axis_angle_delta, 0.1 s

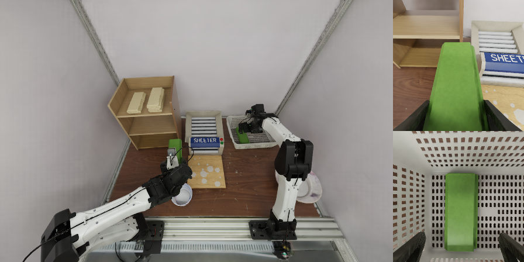R 532 -290 106, 44 2 -90, 4 -100 0, 89. L 274 155 188, 90 10 -43, 10 -99 -2, 70. Camera -42 39 795, 64 1 -77, 0 -100 -1

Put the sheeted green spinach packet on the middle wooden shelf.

right position: 0.0 0.0 0.0; gripper: 9.0
left position: 0.4 3.2 0.8; rotation: -0.23 0.28 -0.93 3.7; gripper: 6.4
